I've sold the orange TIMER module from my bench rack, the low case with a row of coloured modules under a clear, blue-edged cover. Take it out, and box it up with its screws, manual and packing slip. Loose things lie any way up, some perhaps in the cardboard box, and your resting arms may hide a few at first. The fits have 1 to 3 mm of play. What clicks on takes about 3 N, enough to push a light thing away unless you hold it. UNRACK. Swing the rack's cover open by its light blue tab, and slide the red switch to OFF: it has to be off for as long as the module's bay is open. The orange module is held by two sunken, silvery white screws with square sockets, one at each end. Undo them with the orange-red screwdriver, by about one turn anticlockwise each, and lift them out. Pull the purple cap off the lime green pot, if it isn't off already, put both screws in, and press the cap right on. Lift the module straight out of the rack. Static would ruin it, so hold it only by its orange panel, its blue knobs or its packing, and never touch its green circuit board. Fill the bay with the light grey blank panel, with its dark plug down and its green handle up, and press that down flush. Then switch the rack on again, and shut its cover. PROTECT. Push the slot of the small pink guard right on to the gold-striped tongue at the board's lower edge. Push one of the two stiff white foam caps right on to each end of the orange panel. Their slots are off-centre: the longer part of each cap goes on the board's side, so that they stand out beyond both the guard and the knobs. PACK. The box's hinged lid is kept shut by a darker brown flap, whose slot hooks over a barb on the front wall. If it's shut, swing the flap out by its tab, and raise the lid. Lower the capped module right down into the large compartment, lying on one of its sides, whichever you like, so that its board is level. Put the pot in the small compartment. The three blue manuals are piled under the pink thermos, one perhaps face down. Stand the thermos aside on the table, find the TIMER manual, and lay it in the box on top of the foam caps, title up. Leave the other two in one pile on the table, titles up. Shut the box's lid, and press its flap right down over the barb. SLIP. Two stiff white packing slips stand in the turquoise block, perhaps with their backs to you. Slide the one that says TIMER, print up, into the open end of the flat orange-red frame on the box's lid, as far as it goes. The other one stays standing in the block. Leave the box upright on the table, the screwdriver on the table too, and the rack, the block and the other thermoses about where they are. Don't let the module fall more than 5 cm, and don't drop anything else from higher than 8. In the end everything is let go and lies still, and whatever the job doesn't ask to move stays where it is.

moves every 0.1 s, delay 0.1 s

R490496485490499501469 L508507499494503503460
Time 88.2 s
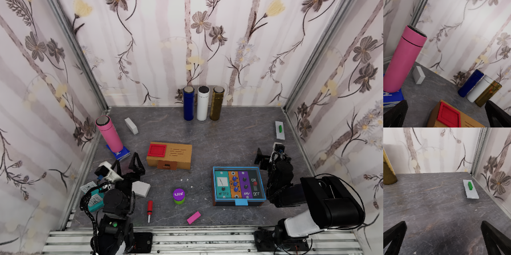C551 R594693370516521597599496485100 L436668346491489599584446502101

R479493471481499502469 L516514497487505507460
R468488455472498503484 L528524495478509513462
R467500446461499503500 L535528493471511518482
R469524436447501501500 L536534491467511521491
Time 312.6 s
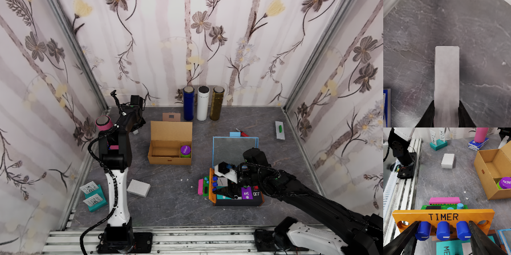C551 R523680323416554506516513598066 L420710416469588537578501563026

R506497510460525497490 L523420458514524506490
R506498508459525497490 L528407464521528506490
R506498507458525497490 L536411468524531507490
R505498507458525497490 L540424466523534507490
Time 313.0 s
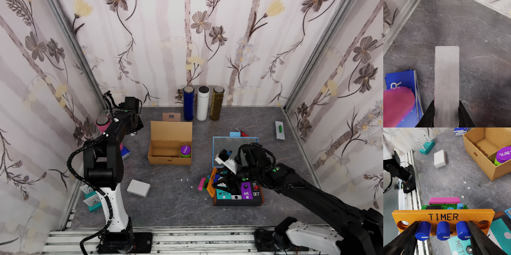C551 R524680326419558505538546580066 L426687400475581554590499543026

R505497506458525497490 L545436463522536508490
R505498505458525497490 L548441461522537509490
R506498505458525498490 L555445460523539509490
R506497505458525498490 L561448459524541509490
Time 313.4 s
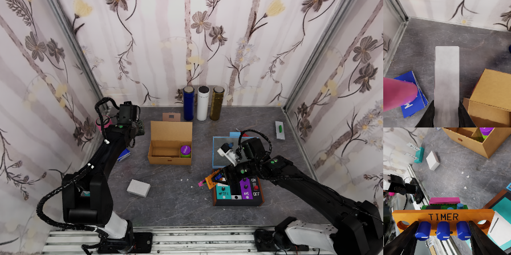C551 R525679329421562501555569547066 L439671386492568573600501510026

R506497505458524498490 L566458458525542509490
R505496505458524497490 L570467458525542509490
R504496504458524497490 L574478459525542509490
R505497503458524497490 L576484461526542509490
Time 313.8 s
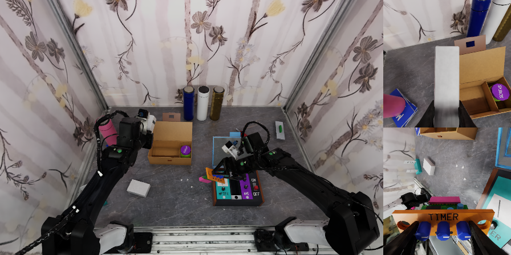C551 R527679332422563497562578510066 L456664373516554582596510474026

R505497502457524498490 L577493463526540508490
R506497503457524498490 L577497465527539507490
R505496503457524498490 L577503469526537505490
R504496503457524497490 L575505471527535504490
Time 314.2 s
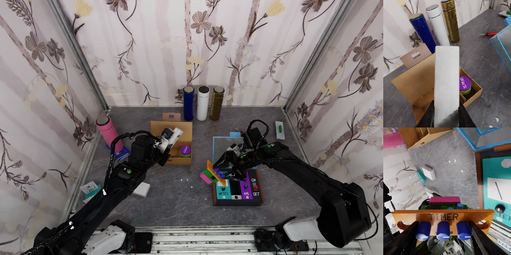C551 R528679335422562492561572466066 L481668361546544577576526440026

R504496501462521498490 L566503477525530502490
R503496500467518498490 L557503481522526500490
R503496498476512498490 L535492490518516497490
R502496498484507499490 L519483494514509495490
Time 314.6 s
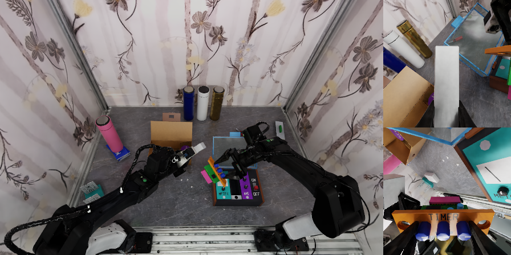C551 R529679337421560488552555434066 L500677354566538565552540425026

R501496497490504499490 L508479497511505495490
R501497497493502499490 L505482496508503495490
R501498497494501499490 L504487495506503496490
R501498497495501499490 L504489495504503496490
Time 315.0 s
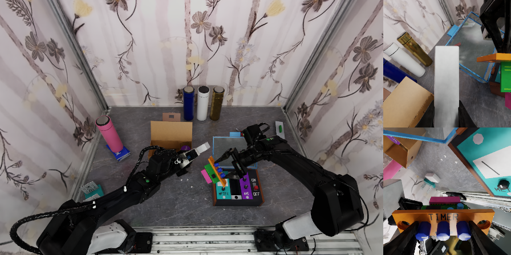C551 R529679337421560486550549428066 L503674354569532565550545426026

R501498498496501500490 L503491494503502497490
R501499498 L502493495502502498490
L501495497
hold
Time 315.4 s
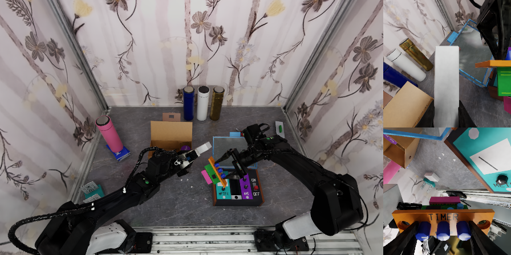C551 R529678336421559485549547426066 L504672353571528565549546426026

L499502500
L499503500
L498502501
L499501501
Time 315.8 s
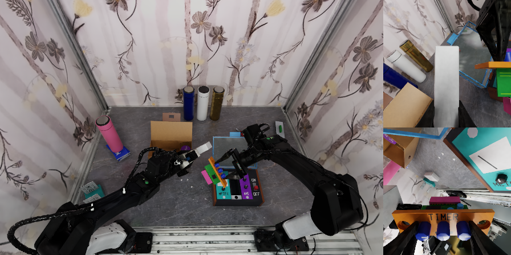C551 R529678336421559485549546426066 L504672352571527564549546426026

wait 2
L502501497500498501490
L505501495501497502490
L507503492501497502490
L505504493500497501490
L502506495500496501490
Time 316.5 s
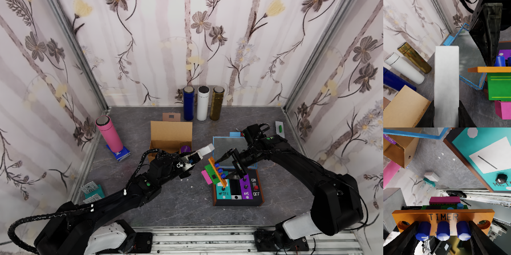C551 R529678336421559485549546426066 L507672350572528564548548426026

L501505496500496501490
L500502497500496500490
L501501498500496499490
L501501497500497499490
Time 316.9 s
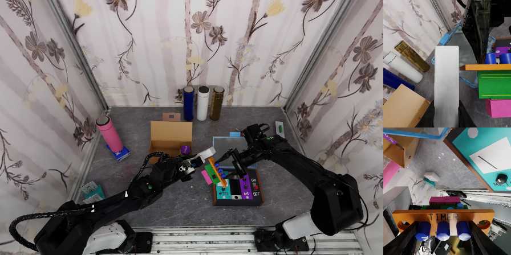C551 R529678336421559485549546426066 L508674348571529565547549426026

L502502497500497498490
L500500499500497498490
L499498501500497498490
L499498501500498498490
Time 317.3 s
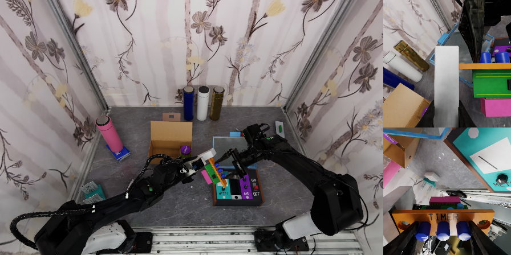C551 R529678337421559485549547426066 L508675346570529565548549427026

L500498501
L500498501
L500498501
hold
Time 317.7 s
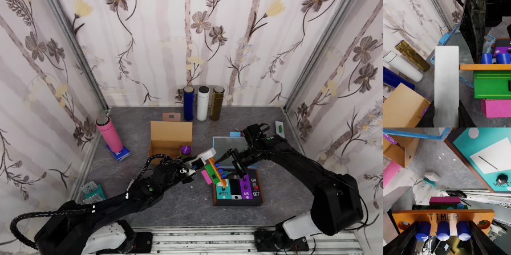C551 R529678337421559485549547426066 L508674347569528566549549428026

hold
hold
hold
L501501499
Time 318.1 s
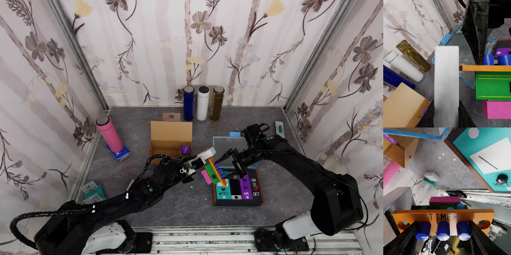C551 R529678337421559485549547426066 L508674347569528567550548428026

L501502498499501500490
L502503496498501500490
L503504494497502499490
L503503494497502499490
L502503495497502500490
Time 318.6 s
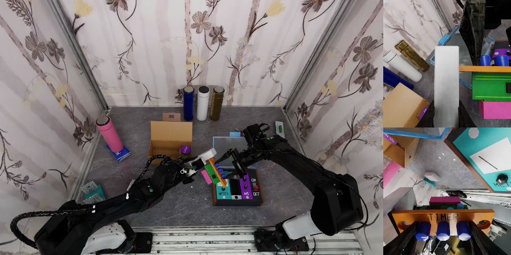C551 R529678337421559485549547426066 L509675346570528566550547427026

L502502496
L502502496
L502502496
L502502496
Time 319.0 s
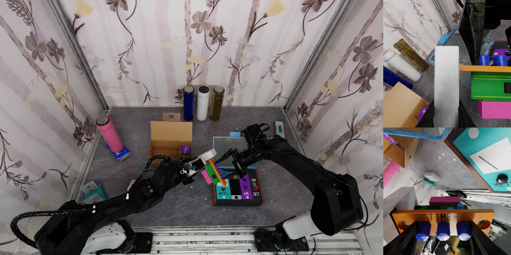C551 R529678337421559485549547426066 L509675346570528566550546427026

L502502496
L502502496
L502502496
L502502497
L502502497
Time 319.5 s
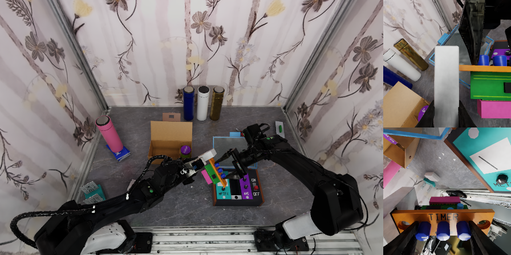C551 R529678337421559485549547426066 L509675345570529566550546427026

L502502497
L502502497
L502502498
L501501498
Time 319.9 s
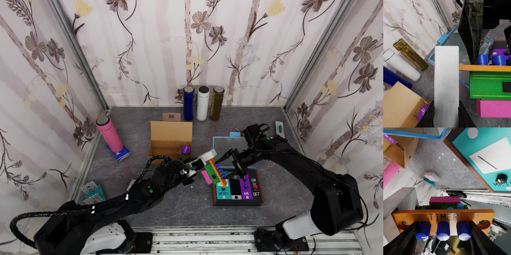C551 R529678336421559485549546426066 L509675345570529565549545426026

L499499502
L499499502
L499499502
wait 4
L501500499
L502500498
L504502496
L504504495
L504504495
L505505492
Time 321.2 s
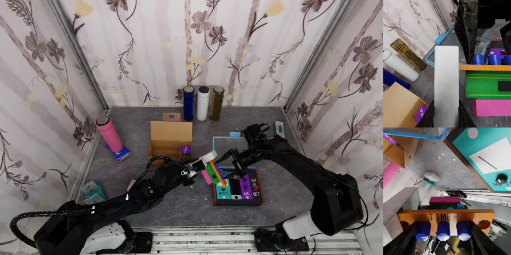C551 R529678337421559485549546426066 L510676344570530565549546426026

L507507490
L507508490
L506507491
L504505495
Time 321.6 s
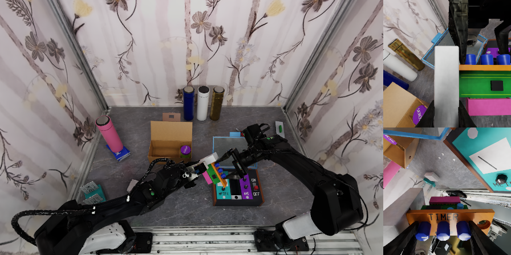C551 R529678337421559485549546426066 L511677342570530564548546426026

L504505495
L504505496
L503505496
L503505496
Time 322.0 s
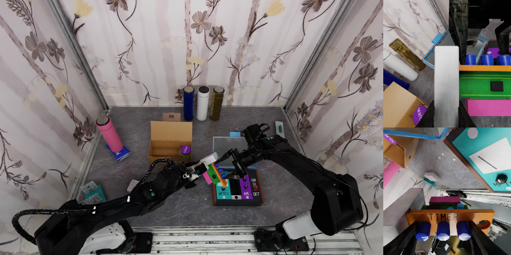C551 R529678337421559485549546426066 L511677342570530565549546426026

L503505496
L503504496
L503504496
L503503496
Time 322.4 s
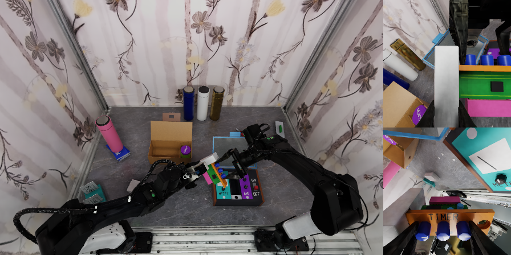C551 R529678336421559485549546426066 L511677342570529566550546427026

L502503497
L502503497
L502502497
L502502497
L502502497
L502502497
L502502497
L502502497
L501501499500501500490
L500500501500500500490
L500500501500500500514
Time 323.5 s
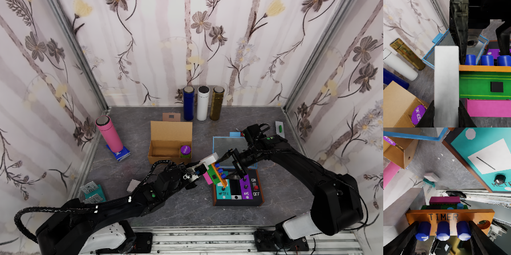C551 R530678336421560485549546426066 L511677342569529566551546427026

L500500501500500500513
L499499501500500500510
L497498504
L497498504
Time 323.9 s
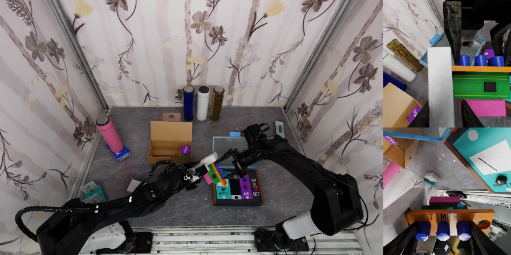C551 R529678337421560485549547426066 L512678341571529564549545425039

L497498504
L491496499
L486494494
L475493486499495499540
R502502501 L467494480498492499540
R503503500499501497490 L461503488494479497521
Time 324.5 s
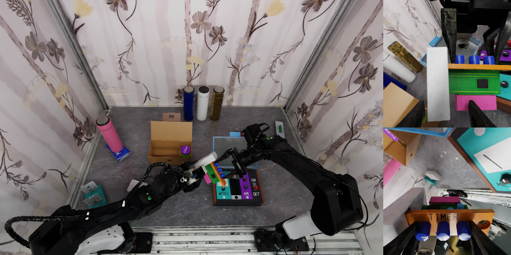C551 R528677337420558485549549428066 L509675336573528562548545424067

R504503498498501497490 L458512500489467494500
R504503498497501497490 L453523511485456492500
R504503498498501497490 L447525517484449491500
R503503498498500497490 L443520519486445489500
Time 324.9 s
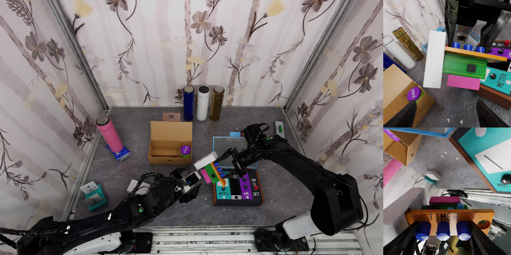C551 R529677337420558485549548427066 L503679330564532570562534429078

R502502499 L440515519487443487500
L440513517488443487500
L441506515490443486500
R499498502 L441504512492443486500
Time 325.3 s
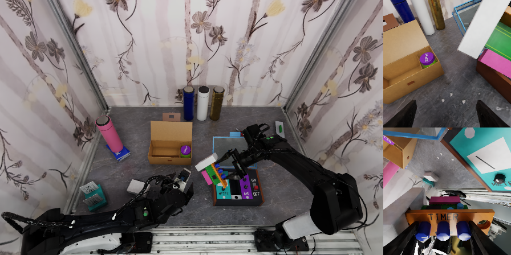C551 R529679336421560484549545426066 L491688332529545584591514461078

R499499502 L440506510493444488500
L439507507493445489500
L439507504494447490500
L439505503495448491500
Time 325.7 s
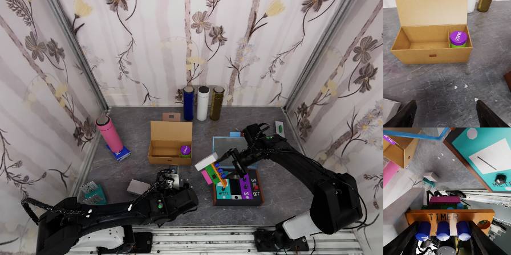C551 R529678337421560484550546426066 L482693333499558582600501500078

L441505502495450492500
L444506500493452492500
L447506498492453493500
L450507497491455494500
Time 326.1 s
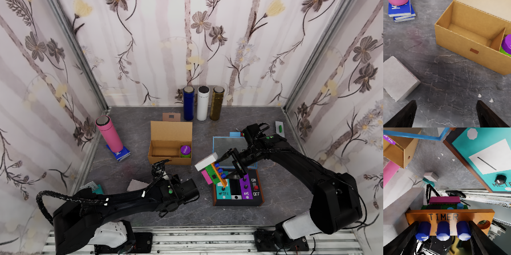C551 R529678337421560484550546427066 L469698333471570566588492547078

L452507495490456494500
L453508495490457495500
L455508494489458495500
L460506494489464497500
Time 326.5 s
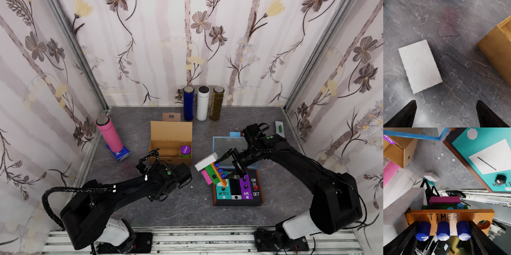C551 R529678337421560484550546426066 L458704333458583538557492582078

L464504493490469498500
L474498494494481502500
L480494495497490505500
L484492496499496508500
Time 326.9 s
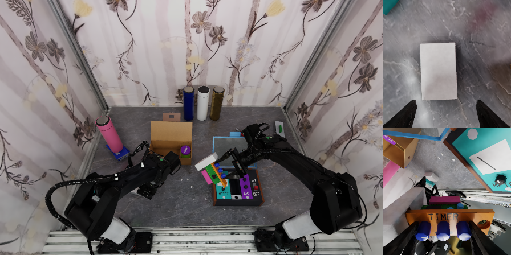C551 R529678337421560484550546427066 L451708332459590516530497595078

L484491498500497509500
L484490499500498510500
L483490499500498510500
L484490499501499510500
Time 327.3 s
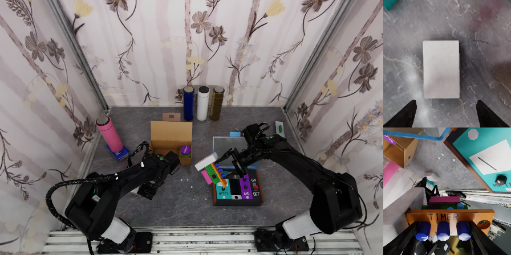C551 R529678337421560484550546427066 L451708331459590514528498596078

L486492500501500509500
L489494501501500507500
L493496502501500504500
L496498502
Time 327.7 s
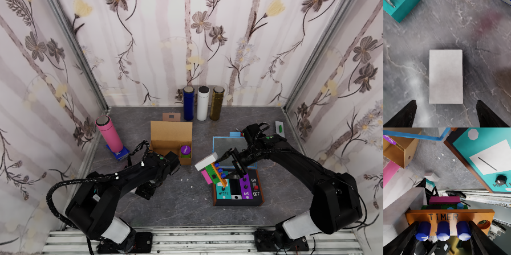C551 R529678337421560484550546427066 L448706331453587513528500596078

L498499502
hold
hold
hold
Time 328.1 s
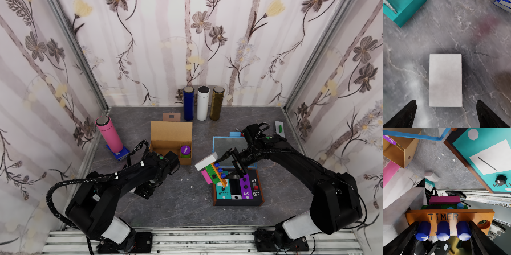C551 R529678337421560484550546427066 L447706331451586514527500596078

hold
L499503500
L497506500
L493511500
L490517500
L488521500500501500500
L490520502
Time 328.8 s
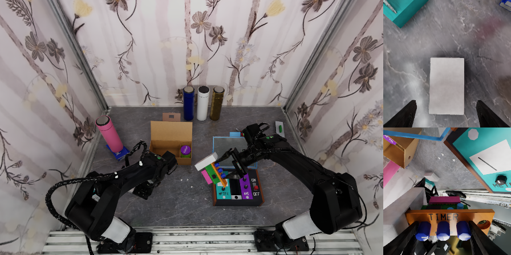C551 R529678337421560484550546427066 L444709331451586512525501597078

L494516504
L496514504
L497513504
L496513502
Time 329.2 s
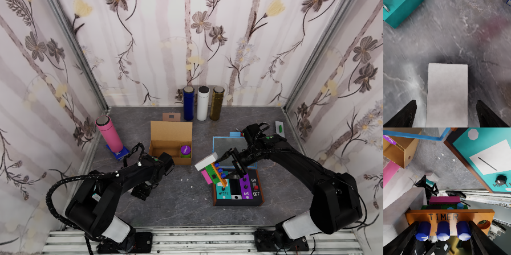C551 R529678337421560484550546427066 L442712332452587513525500597078

L495513501
L496511500
L496511500
L496511501
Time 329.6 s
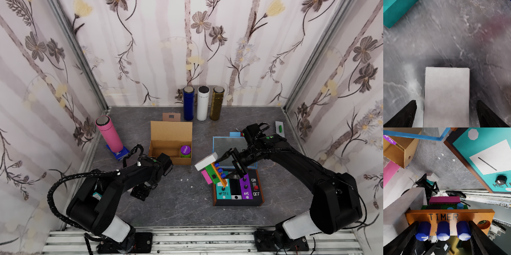C551 R529678337421560484550546427066 L441715332452587513525499597078

L496509500
L498507500
L499505499
L499504499
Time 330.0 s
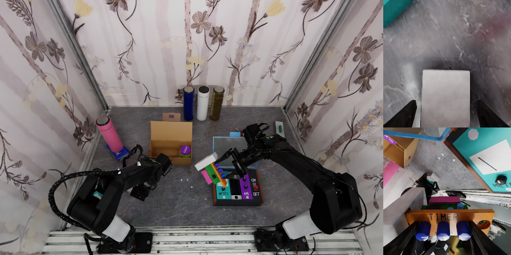C551 R529678337421560484550546427066 L440716333452587513526499597078

L499504498
L499504498
L499503498
L499502499
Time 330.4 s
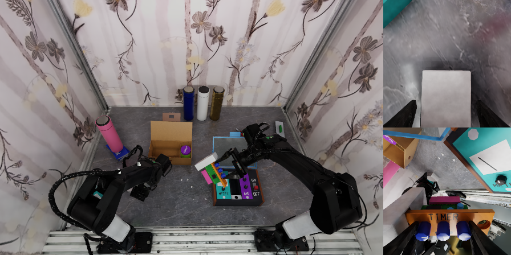C551 R529678337421560484550546427066 L440717333452587514526500596078

hold
hold
hold
hold
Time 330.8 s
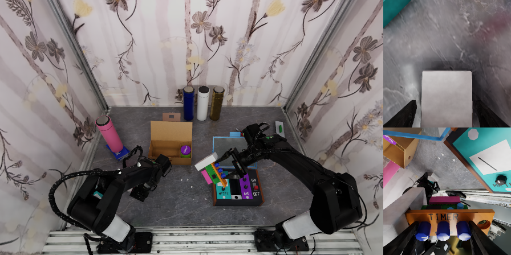C551 R529678337421560484550546427066 L440717333452587514527500596078

R500499492504497498490 L500500500500499500467
R500499485509493495490 L500500500500499500467
R501499471517485489490 L502490500500500499483
R503498459525479485490 L504480501500501498491
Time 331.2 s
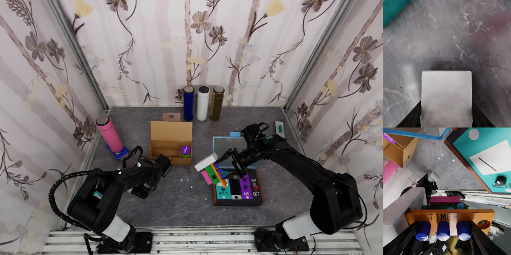C551 R529678335423561484553548430066 L440717333452587514527500596055

R506497455529474482490 L523465506499510491491
R510500457531473480490 L543452512499518483491
R512505464530473478490 L559446514498525476490
R512505470530472478490 L566447510495529473490
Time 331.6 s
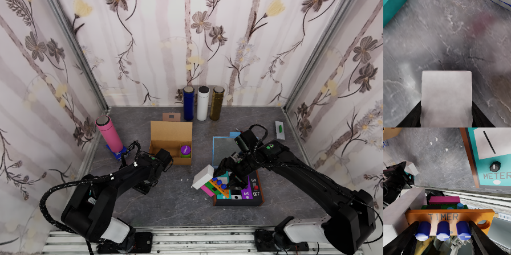C551 R527676321436575483575554462066 L446707337461590520536495593055

R512502477530471479490 L567450506492531473490
R512499482531471480490 L568451504492533472490
R512498486531470480490 L570450504493534472490
R512497489531469480490 L572450504493534471490
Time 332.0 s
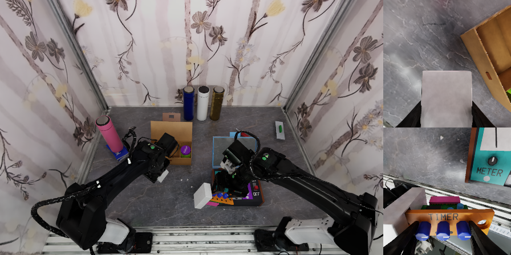C551 R526677310456589486590544502066 L465691342491596525558485580055

R512496494530469480490 L574450505493535471490
R512497498530469480490 L575450505494535470490
R511499502529468478490 L575448504495535470490
R511500505528468477490 L575445503495535469490
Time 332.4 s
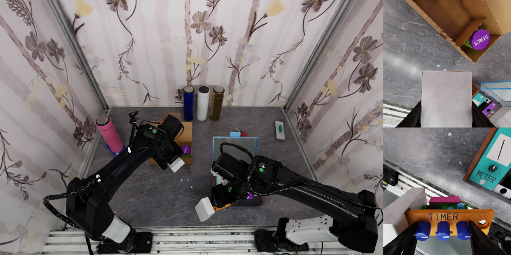C551 R526675303473596498587525543066 L485676348522596519574471561055

R510498509528467477490 L569448501495533471490
R510496512527467477490 L563451499496531472490
R510495516527466477490 L543467492496523480490
R509494518527466476490 L527478489497515486490
